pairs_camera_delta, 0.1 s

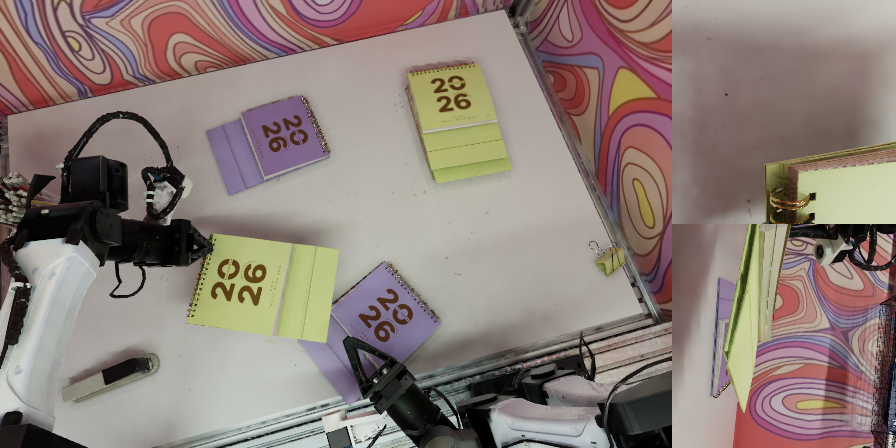R 27 177 625, -67 -69 28, -11 -28 -95, 57. L -215 38 696, 47 12 87, 88 -7 -47, 15. Camera 790, 0 -29 -96

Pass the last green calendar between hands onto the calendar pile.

R: position x=+0 y=+0 z=+0 rotation rx=+0.0 ry=-0.1 rz=+0.0 grip=+1 | L: position x=+9 y=-10 z=-20 rotation rx=+3.0 ry=+2.4 rz=-1.9 grip=-15
